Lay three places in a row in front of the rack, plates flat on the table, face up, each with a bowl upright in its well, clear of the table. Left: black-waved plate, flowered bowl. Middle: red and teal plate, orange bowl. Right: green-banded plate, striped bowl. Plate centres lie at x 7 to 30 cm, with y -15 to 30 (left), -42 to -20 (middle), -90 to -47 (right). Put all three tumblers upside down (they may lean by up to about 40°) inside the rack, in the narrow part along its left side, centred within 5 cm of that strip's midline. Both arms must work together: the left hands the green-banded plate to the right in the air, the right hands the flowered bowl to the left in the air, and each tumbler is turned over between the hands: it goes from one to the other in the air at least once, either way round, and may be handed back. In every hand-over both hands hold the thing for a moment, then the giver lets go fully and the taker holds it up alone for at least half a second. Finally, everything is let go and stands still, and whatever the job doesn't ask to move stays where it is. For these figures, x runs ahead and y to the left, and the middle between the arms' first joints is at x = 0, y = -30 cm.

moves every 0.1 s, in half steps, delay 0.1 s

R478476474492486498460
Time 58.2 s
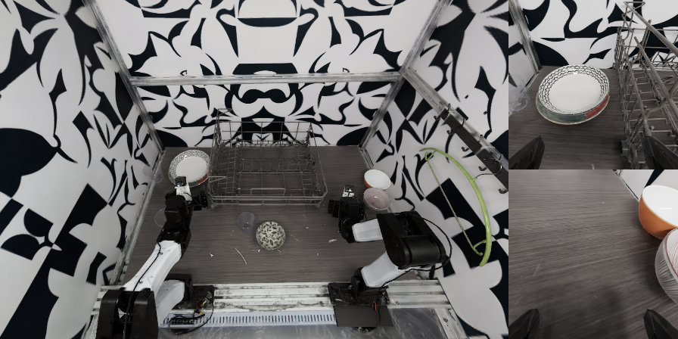C551 R603714374536552578593481470086 L437678372493527596600499507087

R458454449483474493460
R441432425477464492468
R433434414472458489488
R436464402458456485494
R437474400452456484500
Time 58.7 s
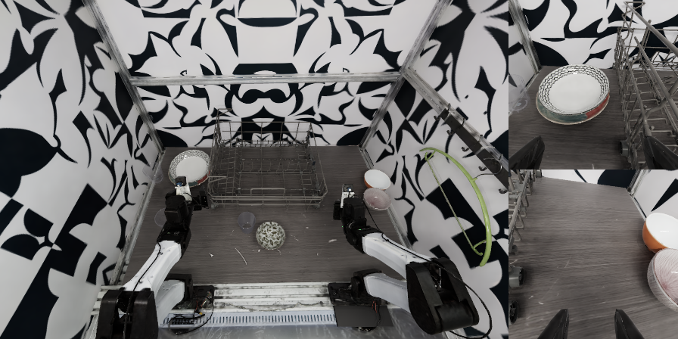C551 R594699366523552582597478487036 L437678372493528596600499507087

R436480409453458485500
R439484417458462485500
R450494430464470487500
R447496440468470487500
R442488449472470489500
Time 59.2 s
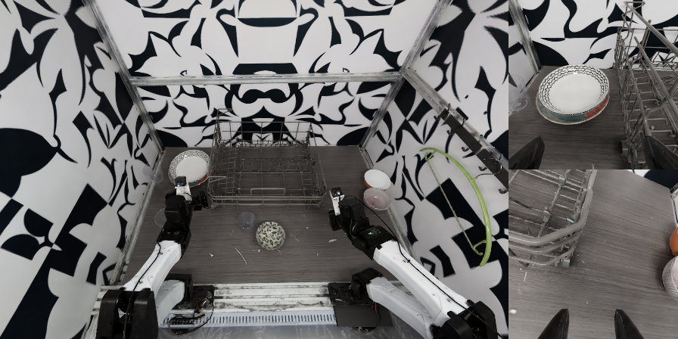C551 R580692352506567574594471518035 L437678372493528596600499507087

R445480460480474491500
R439482470482476492500
R432486473483476493500
R432488478485478494500
R430486486489480496500
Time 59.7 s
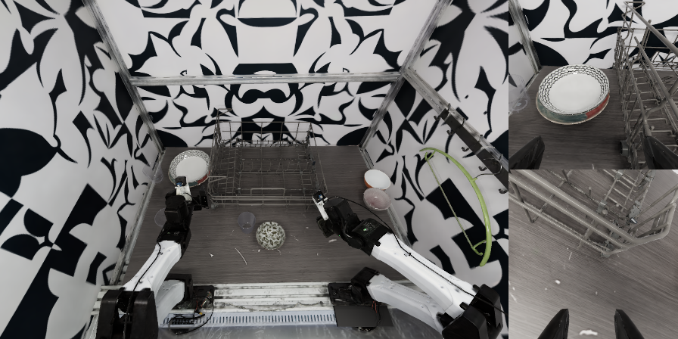C551 R565690346494577564585470543035 L437678372493528596600499507087

R427486491489480499500
R420488496489478499500
R444488498493486501500
R440488496493484501500
R431488496493480501500
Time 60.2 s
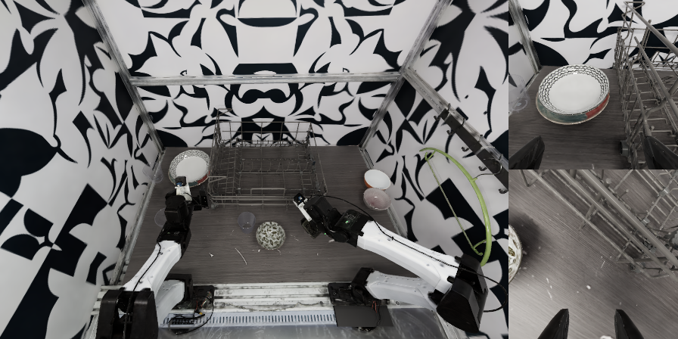C551 R551689344488582556576471558035 L437678372493528596600499507087

R411488496490474501500
R433490497492480502500
R433490497492480502500
R427490496491478500500
R409490495489472499500
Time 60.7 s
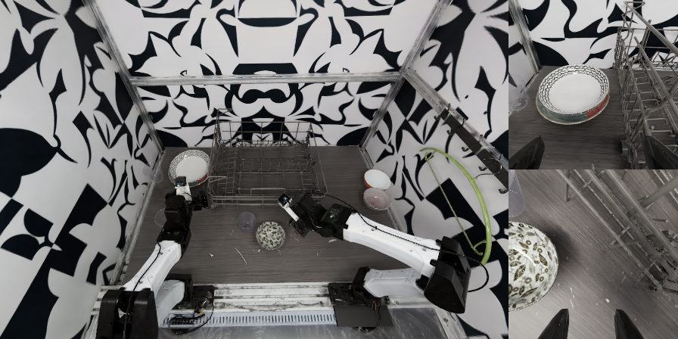C551 R537689344482585549567474569035 L437678372493528596600499507087

R432492494491478500500
R436492492491476500500
R431492491489474499500
R413492492488470498500
R433494492490476497500
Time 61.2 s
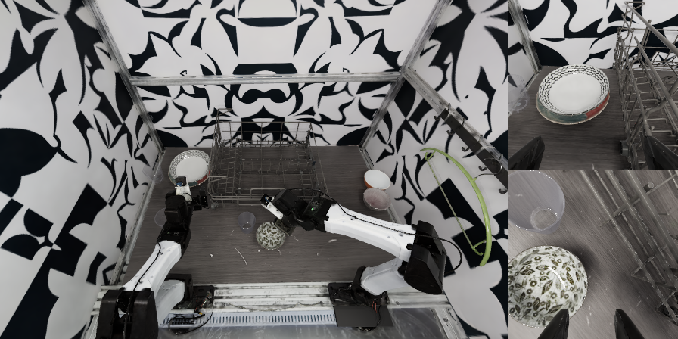C551 R523689344476588541556478580035 L437678372493528596600499507087

R436496487490476497500
R432496487489474496500
R419494489489470496500
R435498489490476497500
R452500487490478497500
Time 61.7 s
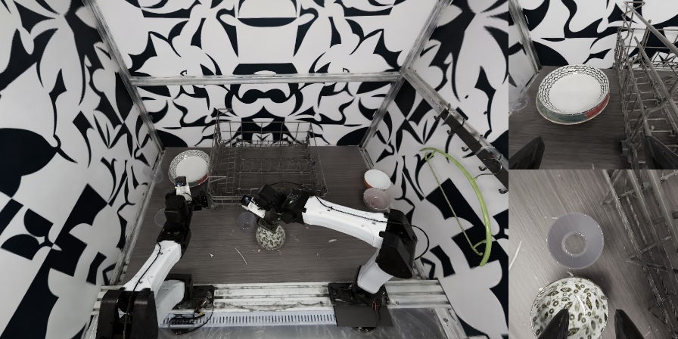C551 R507688344472590532542482589035 L437678372493528596600499507087

R461498487490480497500
R458496490490482497500
R460498489490482497500
R469502485491484495500
R477502487493488496500
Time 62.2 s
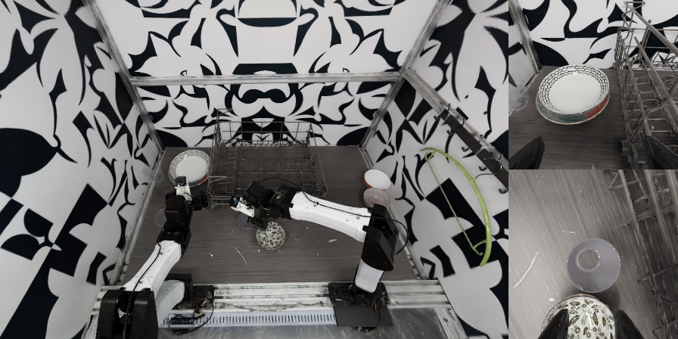C551 R499688343469592526533485593035 L437678372493528596600499507087

R482502487493490496500
R481500489494490499500
R480500491494490499500
R478500490494490499500
R484500491495492497500
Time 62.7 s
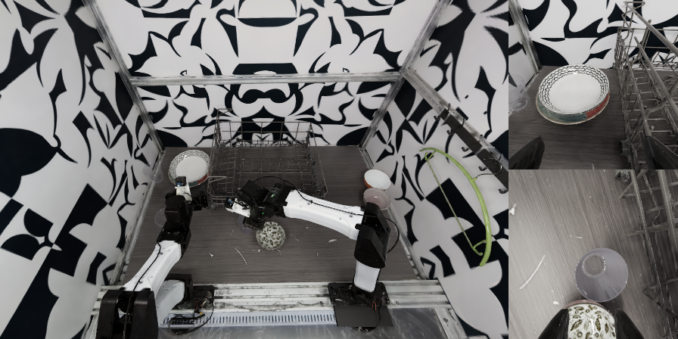C551 R495688343469592522528487595035 L437678372493528596600499507087

R489502491497494498500
R496502491497496498500
R498502492
R497502494
R497500494
R497500494
